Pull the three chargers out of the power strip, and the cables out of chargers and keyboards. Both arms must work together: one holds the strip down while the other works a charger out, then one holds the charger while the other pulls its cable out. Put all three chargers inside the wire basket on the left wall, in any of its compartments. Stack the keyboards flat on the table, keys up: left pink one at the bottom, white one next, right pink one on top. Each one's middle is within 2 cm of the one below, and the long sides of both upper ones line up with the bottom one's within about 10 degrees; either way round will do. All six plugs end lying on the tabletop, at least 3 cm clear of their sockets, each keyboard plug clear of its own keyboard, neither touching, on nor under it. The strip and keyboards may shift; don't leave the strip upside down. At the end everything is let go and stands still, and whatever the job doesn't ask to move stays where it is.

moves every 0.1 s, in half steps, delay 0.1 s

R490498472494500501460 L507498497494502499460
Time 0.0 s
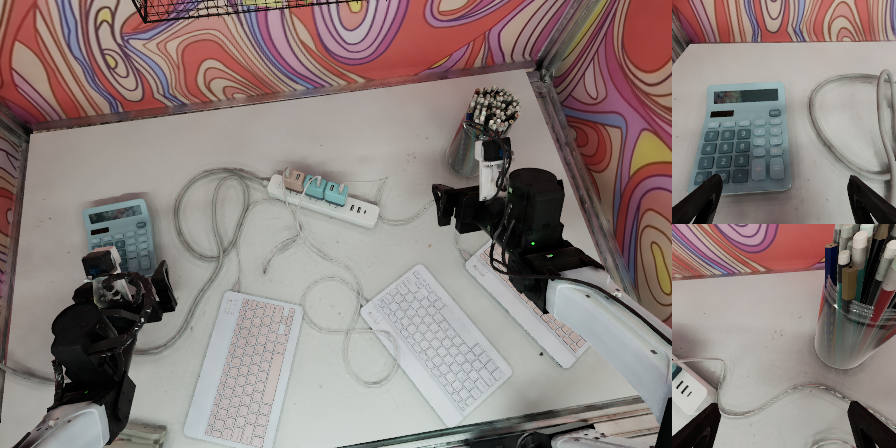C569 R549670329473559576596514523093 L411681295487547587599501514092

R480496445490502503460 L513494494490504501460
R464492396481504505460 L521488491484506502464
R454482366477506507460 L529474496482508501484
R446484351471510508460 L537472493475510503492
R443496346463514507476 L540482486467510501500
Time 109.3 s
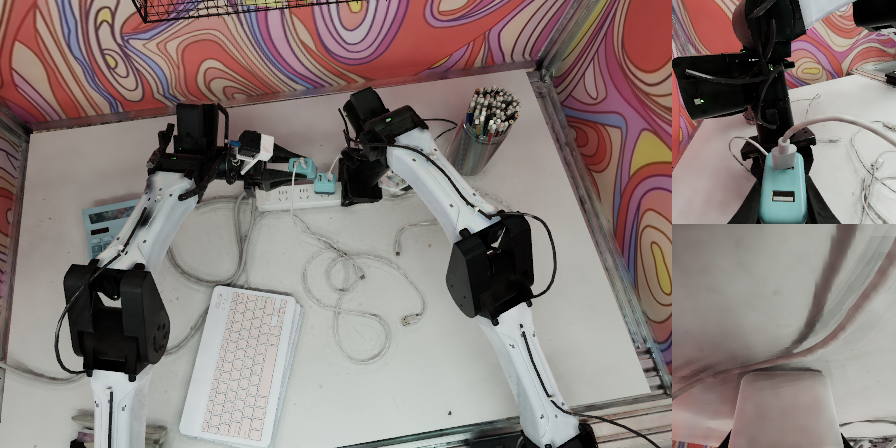C569 R500700337462592497510501400040 L484667335600509496495516401026

R539600467481498477490 L497488506506498501490
R539600467481498477490 L499486504506500501490
R539600467481498477490 L499486504506500499490
R539600467481498477490 L500486502
R539600467481498477490
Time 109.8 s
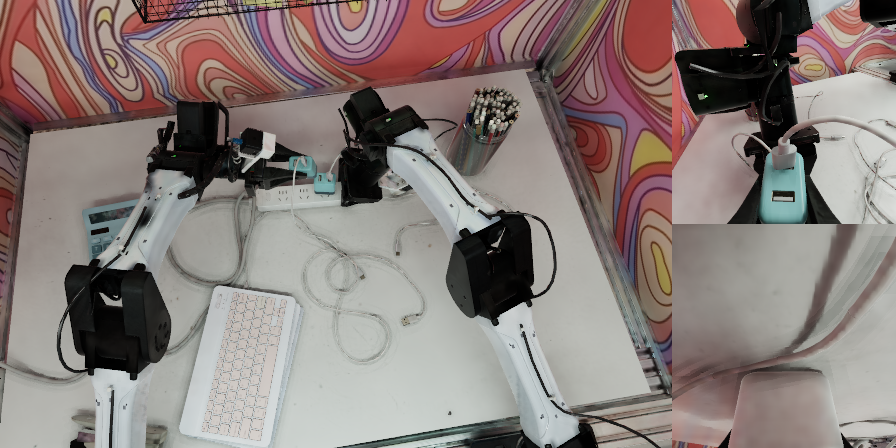C569 R500700337462592497510501400040 L484667336599511498496517401026

R539600467481498477490
R539600467481498477490 L501498496
R539600467481498477490 L501496496
R539600467481498477490 L500494498
R539600467481498477490 L500490498
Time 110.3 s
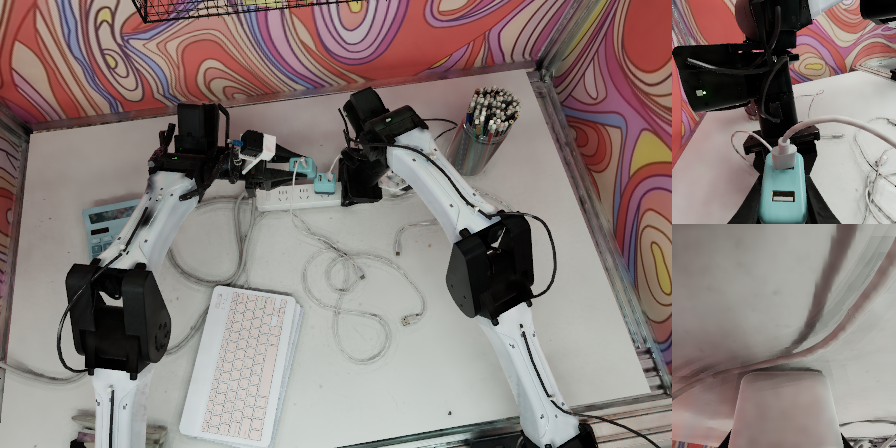C569 R500700337462592497510501400040 L484668336599510498496516401026

R539600467481498477490 L500488498
R539600467481498477490 L500488498
R521560483492500489490 L494486487508498501490
R504520501500500500490 L489484478516494502490
R504508501 L482478467526490504490
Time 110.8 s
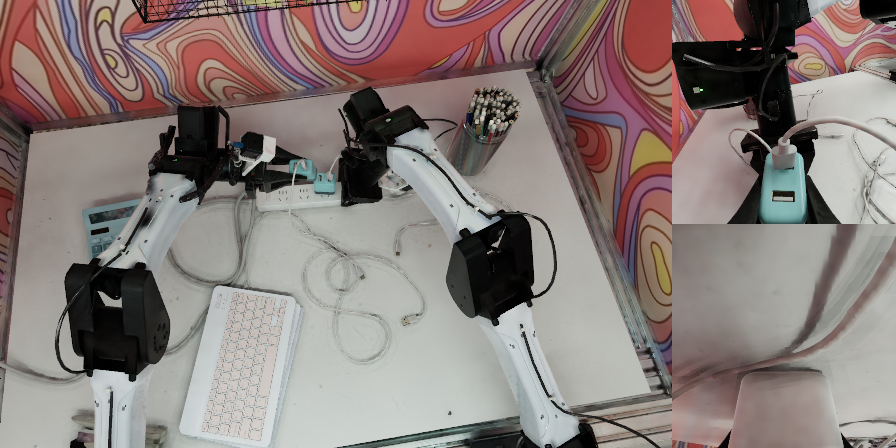C569 R500700337462592498510501400040 L484669334599511498496515401026

R504498501499496496490 L480470467539486508490
R504494501 L472466470549480509490
R504490501 L465468473553476510490
R507490497500498498525 L461472474555474510490
R507488497500498498525 L461474478555474512490
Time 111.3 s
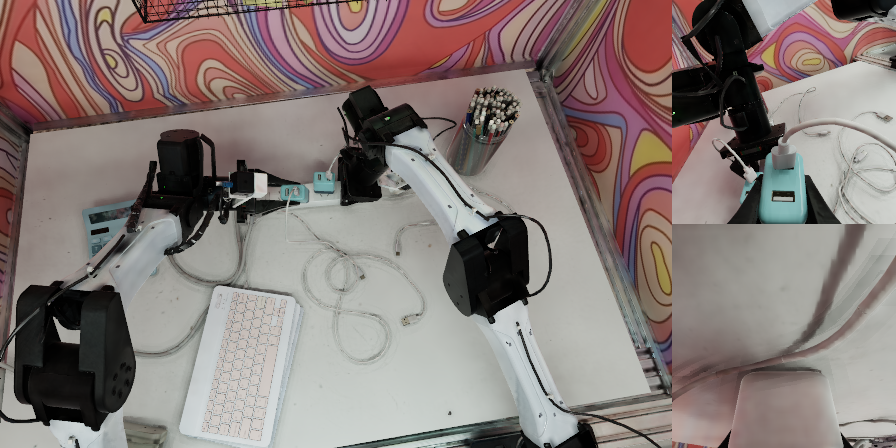C569 R499700337462593497510501400041 L481665321599513506502531405026

R512474498500498498523 L463474477555474512490
R519462497 L463474477555474512490
R529432494504490499500 L463476475557472512490
R539406495510482501500 L461476476557472512490
R543372482520474505500 L463476479555472512490
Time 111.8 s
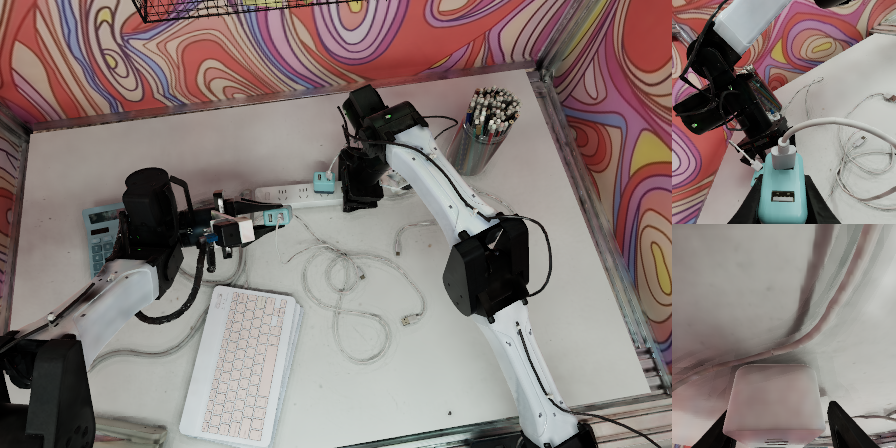C569 R501698336464593494512499401064 L475662310596515522511554417026

R544332476529470510500 L462474481553474512490
R516310444545470525500 L466476485549476511490
R483312423559470539500 L467480487543476510490
R457334401566472548500 L473484494537478509490
R426344409575472557500 L474486498531480508490
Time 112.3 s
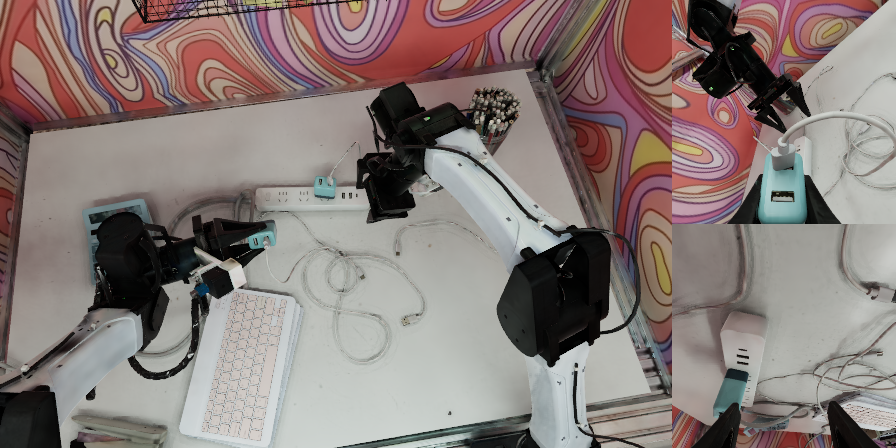C569 R509678321461592499525510404064 L470658301593512536516573434026

R413350413576472561500 L479488509525484508490
R417350414574474563500 L482492516518488505490
R418348422572478563500 L485496518512490504490
R418350424570480564500 L488502516508490503490
R405380454564482560475 L490504517506490503490
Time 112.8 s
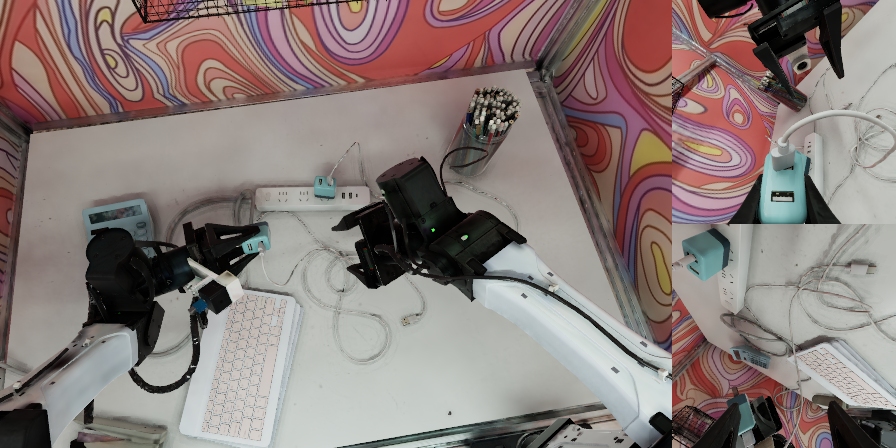C569 R497660295435574519533549420064 L468656300591510540517580442026

R397412483559486555475 L490504517506492503490
R407436513548490545486 L490506513504492503490
R424448524541494538500 L493506509
R452448527532498529500 L497508506
R473448522525500524500 L500508502
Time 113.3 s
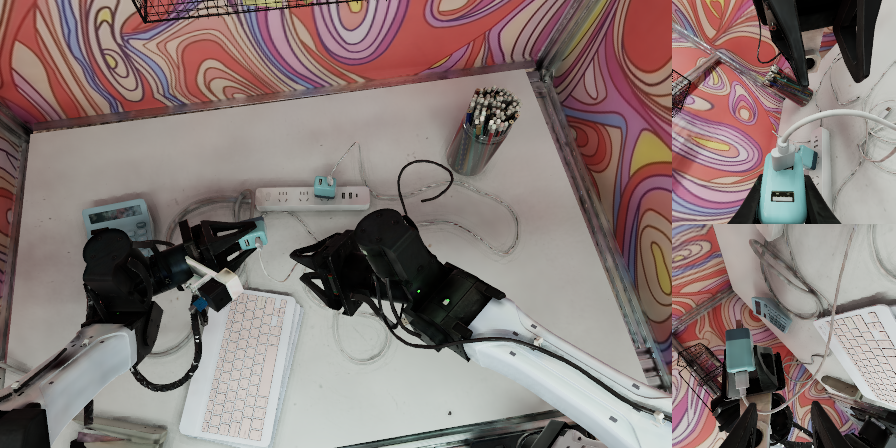C569 R482655289419553526527572437039 L467656301589510544518582446026

R486448514520502519500 L500508500
R492454511516500516500 L500508500
R495462507512500512500 L502508498
R495462505512500512500 L502508500
R497466504511500510500 L500506500
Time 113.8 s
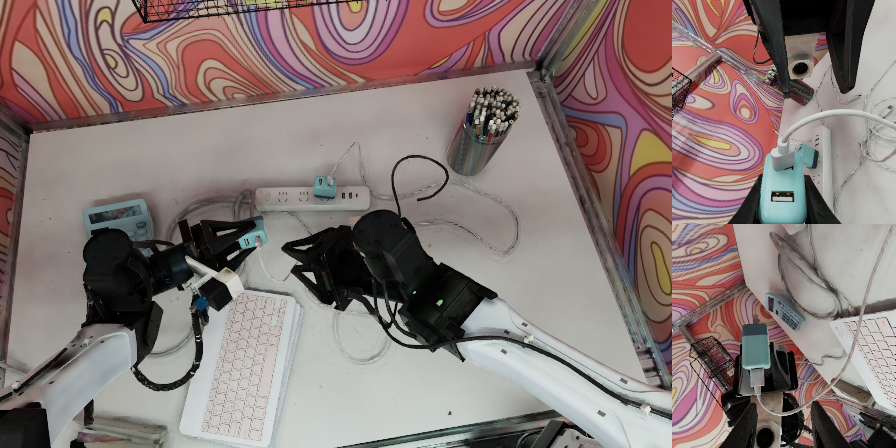C569 R479653291417547529523577441039 L467656302589510545518582446026

R498472502509500507500
R500476500507500505500
R502480500505500505500
R502486498
R500494498
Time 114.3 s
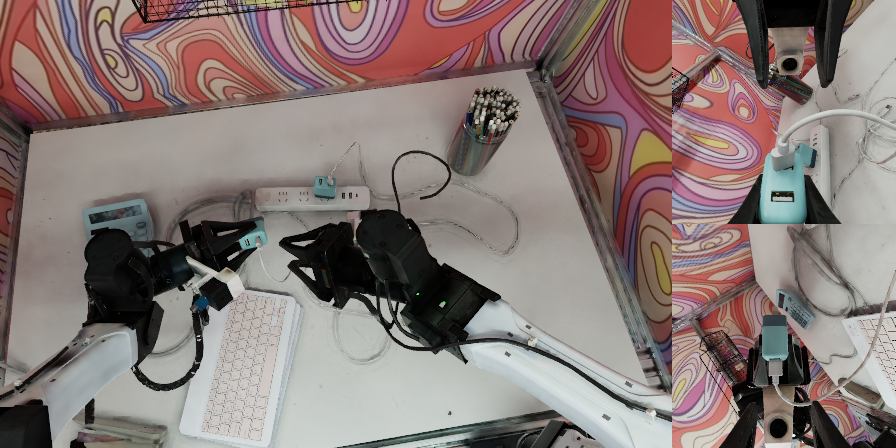C569 R479649292415542531519580444039 L467657302589510545518582445026

hold
R500504500
R500504500
R500504498
R500504498
R500504500
R500504500
R500504500
R500504500
R500504500
R500504500
R500504498
R500504500
R481508507
R461512517500500498500
R446516523
R441510530
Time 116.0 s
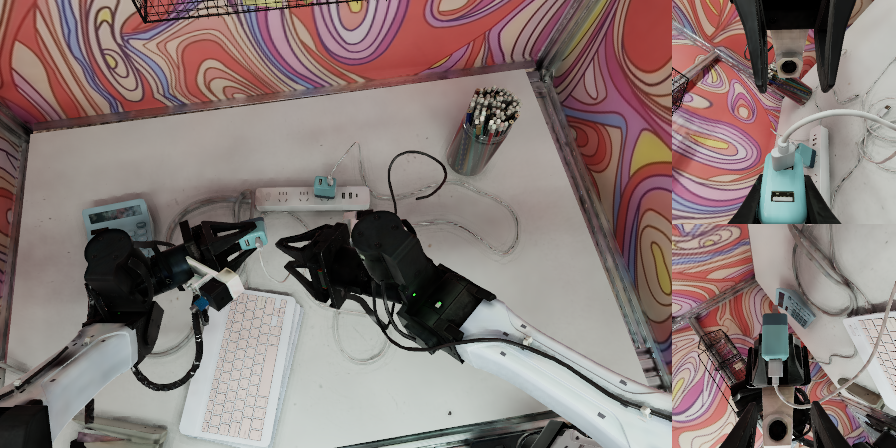C569 R476650292415543530521580444039 L467657301589510544518582445026

R447502531
R451496529505502505500
R466490524505502507500
R477488519505502507500
R486486514503502507461
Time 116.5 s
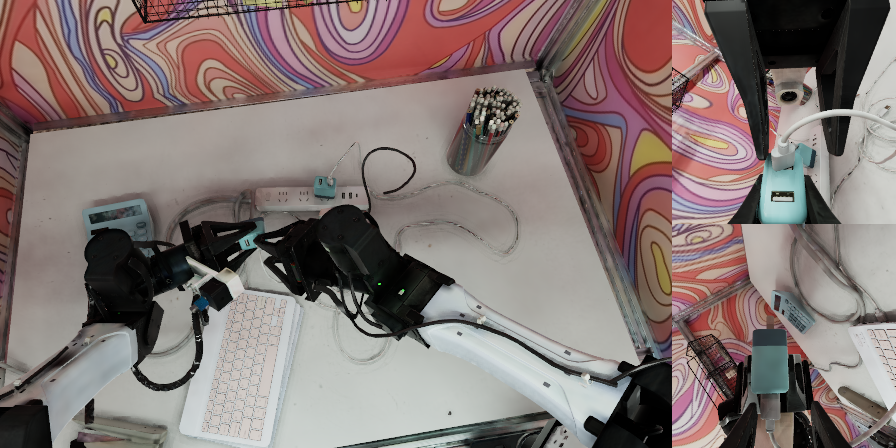C569 R469654294416545529523580444039 L467657301589510544518582445026

R488486514503502507461
R490494511500502502484 L500496502
R491498507500500502487 L500496502
R491498507500500502487 L500496502
R493498505500500502487 L502496500
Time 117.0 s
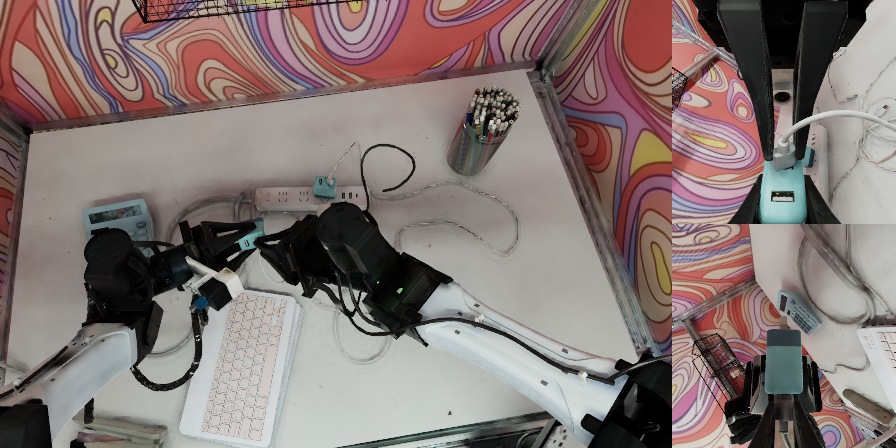C569 R468653296415543531521581446014 L467657302589511544518581444026

R497488495499498504490 L497504506500498500490
R498478486501494506490 L490512511498496502490
R500458470503490510490 L476528525493490503490
R502438456504484515490 L464544537489482505490
R502424442506480517490 L455554546487476504490
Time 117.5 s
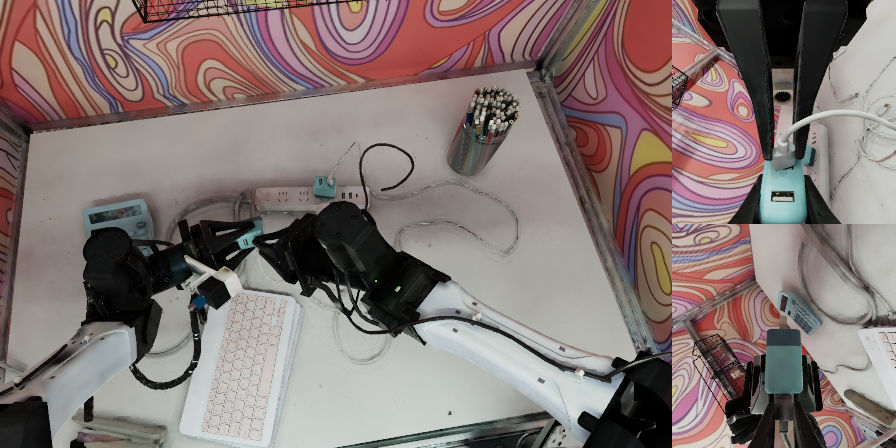C569 R468653296415543531521581445014 L466657302589510544518581444026

R504408430507476521490 L444566555483468506490
R503396424507472523490 L432572563481462507490
R502386417508470527490 L424578568477456509490
R504420444507480519490 L452550542485472506490
R506470469503488508490 L483520518495488505490
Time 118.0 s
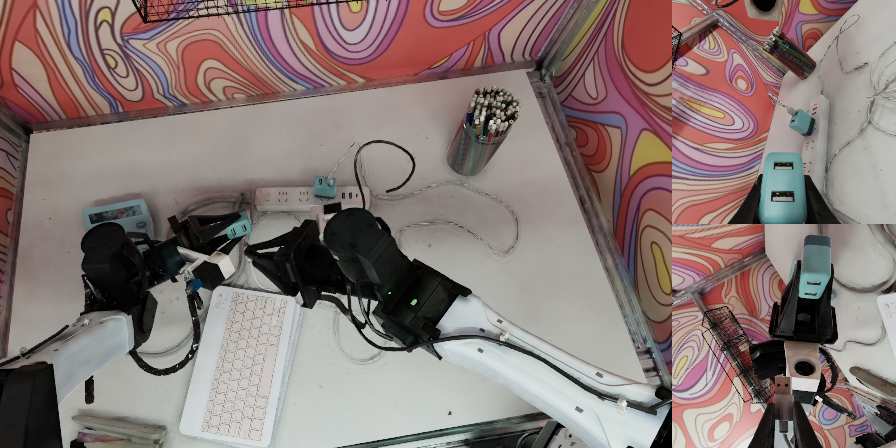C569 R467640288409533524518585450014 L458666310583516554524577441026

R507498481498492502490 L495508509497494504490
R508500483 L497508506
R508500485 L499508504
R508500487 L500506502
R508498489 L500506502
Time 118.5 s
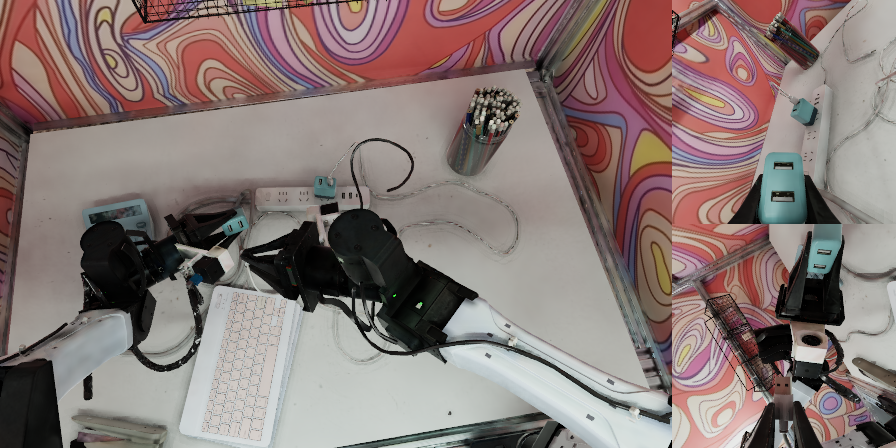C569 R467639286407532521518585450014 L456667311580518557525577441026

R507494493 L500504500
R507490495
R505490497
R502496500
hold
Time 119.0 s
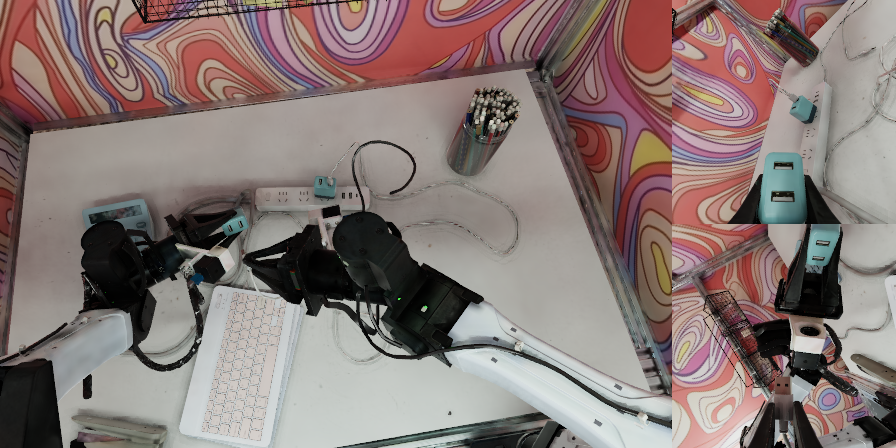C569 R468638285407531520518585451014 L456668311580518557525577441026

R500504502
R500504502
R500504502
R500504502
hold
R525506506511494492490 L481490503501488494490
R551510507522488485490 L462480509502474486490
R596518510542476474490 L436460507501454476490
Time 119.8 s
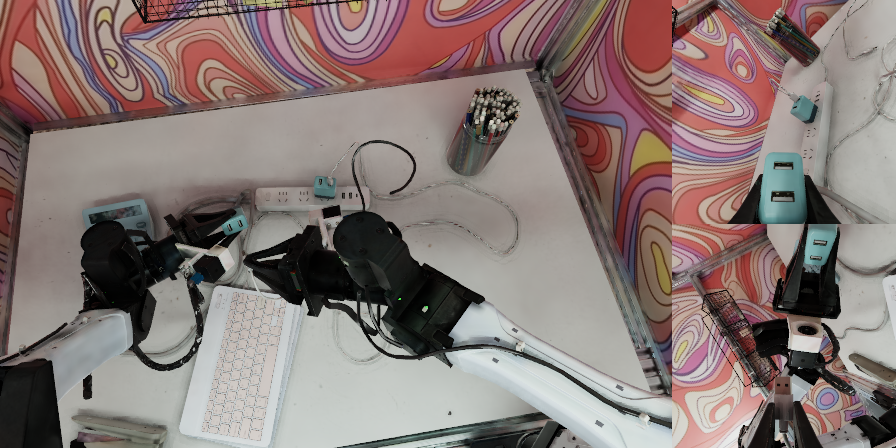C569 R469639285407532519520585452014 L456668312579518559526577441026

R626522506557466466490 L412442506501436466490
R643550488573454458490 L402410494504422460490
R646582466580444449490 L402376482510416457490
R646614450583438443490 L404358468514412456490
R645626444585434439490 L402360462513408453490
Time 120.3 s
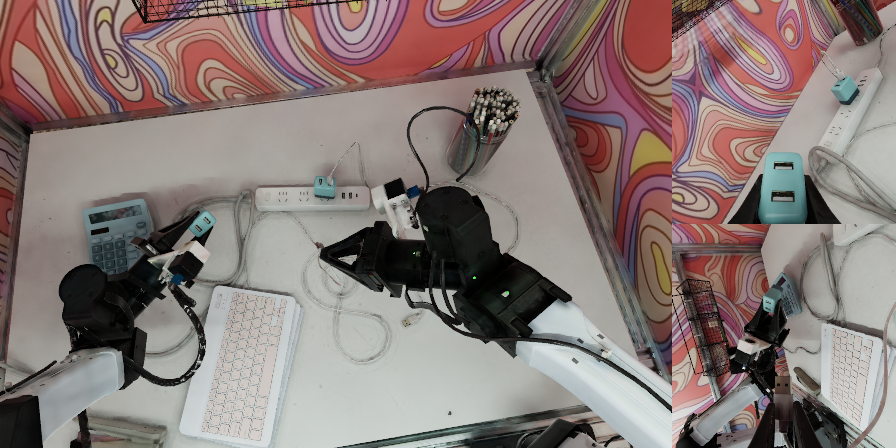C569 R493643289412543519541590485014 L444663310557512581556567451026

R645626446587432440490 L401374458509406451490
R645622446589432440490 L404394452503406450490
R644618450591430442490 L398416449495404447490
R644616452591430440490 L390434446491404446490
R637610459589432442490 L387442444487402448490
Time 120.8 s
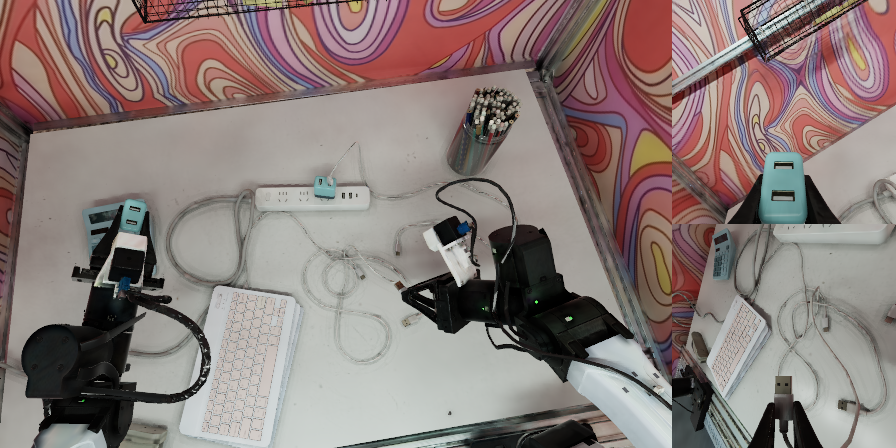C569 R526669279427566520566558548014 L429632300503492600587549501026

R630606464585434441490 L387434444489402448490
R601596472572442452490 L388428436491400448490
R575590480558450460490 L391432428491400450490
R533582495540462473490 L390442422491400452490
R507578507527474484490 L392448418491402452490
